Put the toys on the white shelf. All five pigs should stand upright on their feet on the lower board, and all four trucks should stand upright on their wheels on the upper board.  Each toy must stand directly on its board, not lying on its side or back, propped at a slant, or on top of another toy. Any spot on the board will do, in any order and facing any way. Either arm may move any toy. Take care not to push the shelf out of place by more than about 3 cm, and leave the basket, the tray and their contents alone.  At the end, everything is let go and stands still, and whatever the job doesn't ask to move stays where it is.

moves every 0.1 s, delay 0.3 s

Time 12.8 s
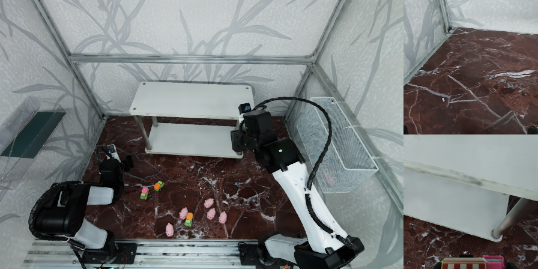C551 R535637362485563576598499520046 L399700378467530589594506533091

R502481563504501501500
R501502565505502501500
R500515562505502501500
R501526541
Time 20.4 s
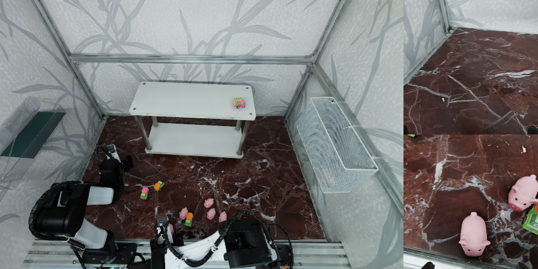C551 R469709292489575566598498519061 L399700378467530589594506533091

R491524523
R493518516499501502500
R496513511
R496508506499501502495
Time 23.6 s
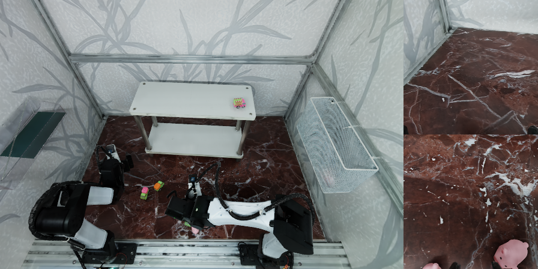C551 R497700328497577563599496510021 L399700378467530589594506533091

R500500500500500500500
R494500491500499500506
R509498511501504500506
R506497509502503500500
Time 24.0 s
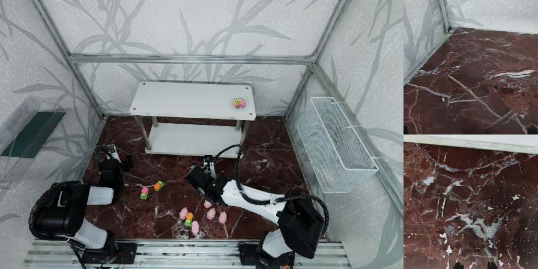C551 R506700342499578563600497505016 L399700378467531589594506533091

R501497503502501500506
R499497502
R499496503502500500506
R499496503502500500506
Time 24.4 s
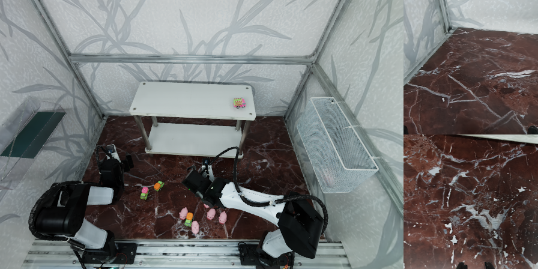C551 R507700342500579562600497504011 L399700378467531589594506533091

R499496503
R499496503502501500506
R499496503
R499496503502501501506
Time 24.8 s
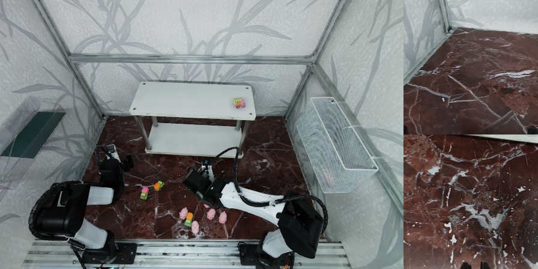C551 R507700342500579562600497504006 L399700378467531589594506533091

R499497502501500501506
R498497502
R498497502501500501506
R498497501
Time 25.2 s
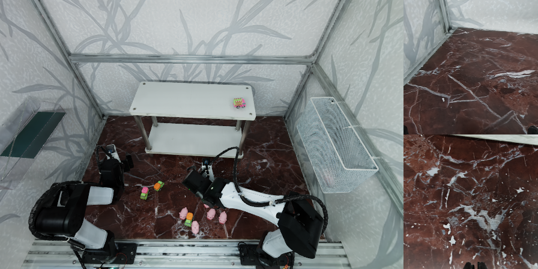C551 R508700342501578562600496504001 L399700378467531589594506533091

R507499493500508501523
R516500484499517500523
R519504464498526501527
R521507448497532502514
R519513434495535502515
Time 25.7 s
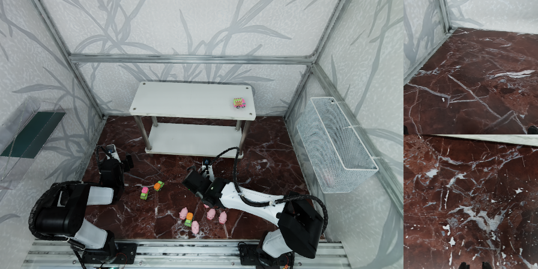C551 R508700342502578563600496501015 L399700378467531589594506533091

R520517428493538501508
R517518435494534500505
R515517443495529500500
R515516462496519498500
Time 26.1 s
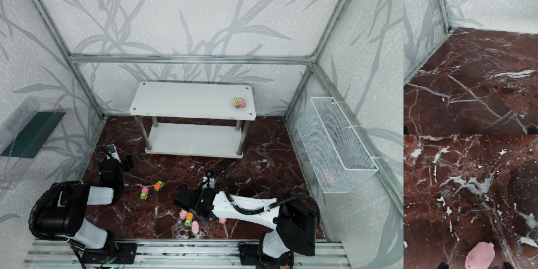C551 R507702326512580559598501479041 L399700378467531589594506533091

R514514478496510496500
R514509489497506495500
R515506493497504494500
R515505494497503494500
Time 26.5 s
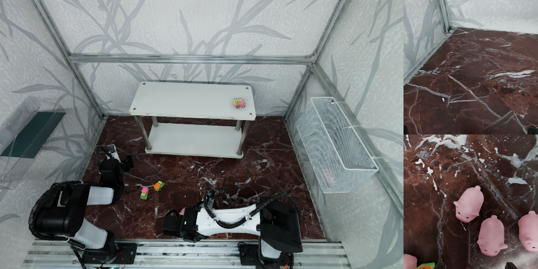C551 R505707312520582554591504459044 L399700378467531589594506533091

R515505493497502494500
R515505494496502494500
R515505494496502493500
R515504494497501493500
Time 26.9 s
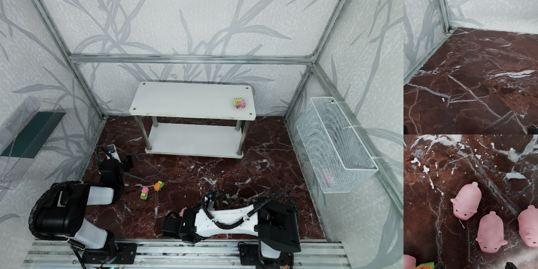C551 R505707311521582554590506457044 L399700378467531589594506533091

R513504495498501494500
R510502497499500496500
R505501498
R502500499
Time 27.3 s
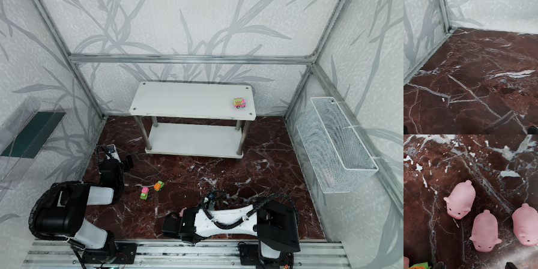C551 R507708310523582552590502456044 L399700378467531589594506533091

hold
hold
hold
hold
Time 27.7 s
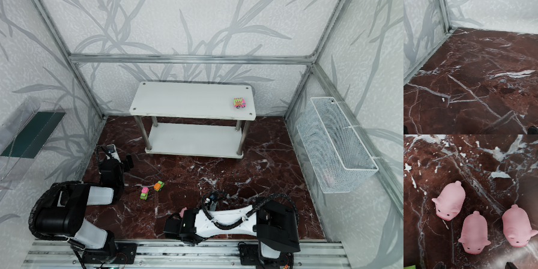C551 R509709309526582551589499455044 L399700378467531589594506533091

R497502500500498501500
R495504499500496502500
R495511500500494503500
R494515502500492504500
R495518508500494504500
R493517513501495505500
R493515516501497506500
R494514518501499505500
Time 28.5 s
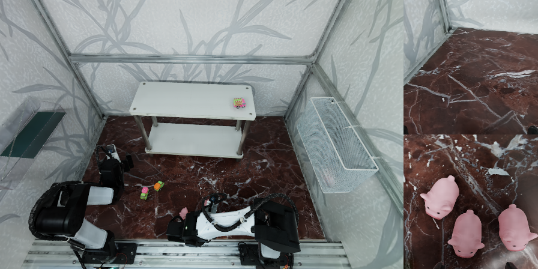C551 R511712308526582551591497458044 L399700378467531589594506533091

R495511516502499504500
R495509514502499504500
R497508511502499502500
R498505510
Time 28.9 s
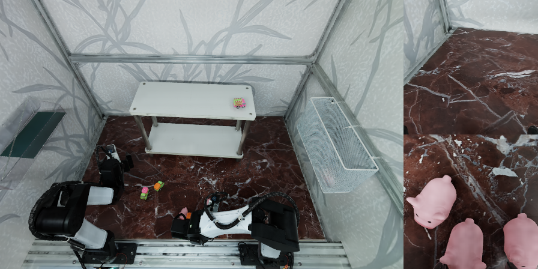C551 R512719311524583550592497461044 L399700378467531589594506533091

R496503508502500501495
R496501507502500501495
R496500507502500501491
R495499507502500502491
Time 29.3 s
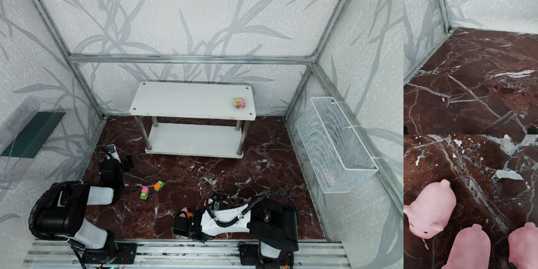C551 R513721312523583550592498461043 L399700378467531589594506533091

R495499507502500502491
R496499506502500502491
R496499505502500501491
R497499503502500501491
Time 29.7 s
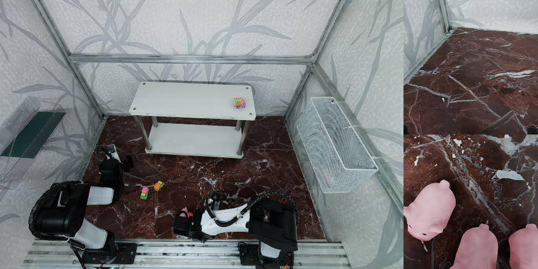C551 R513721313524583550592497461031 L399700378467531589594506533091

R498499502501500500491
R498499501501500500495
R499499501500500500495
R505491499499499497495
